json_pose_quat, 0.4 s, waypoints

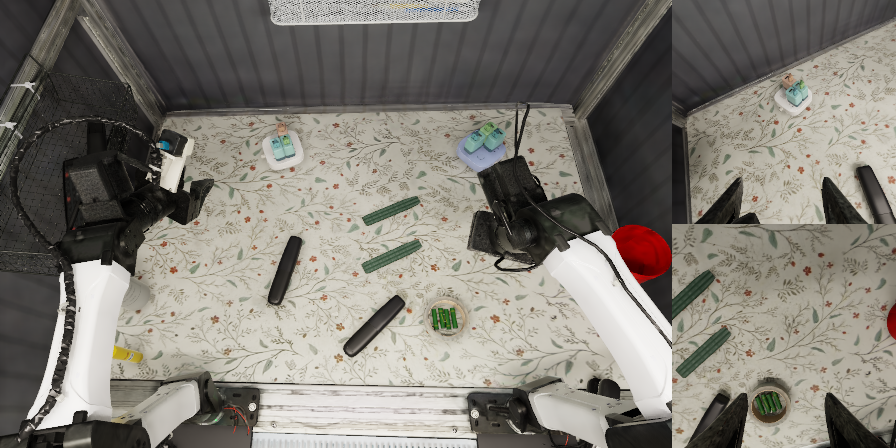R 283 -243 191, 33 -9 -94, -26 -96 0, 55. L 375 302 271, 79 -26 -56, -42 -89 -17, 53. Camera -1 -3 868, 42 7 -90, 2 -100 -6
{"right": {"position": [0.283, -0.243, 0.191], "rotation": [0.023, 0.976, -0.130, 0.172], "gripper": 0.055}, "left": {"position": [0.375, 0.302, 0.271], "rotation": [0.026, 0.852, -0.232, 0.469], "gripper": 0.053}}

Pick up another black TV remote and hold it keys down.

{"right": {"rotation": [0.023, 0.976, -0.131, 0.172], "gripper": 0.056}, "left": {"position": [0.373, 0.283, 0.268], "rotation": [0.046, 0.842, -0.242, 0.479], "gripper": 0.054}}
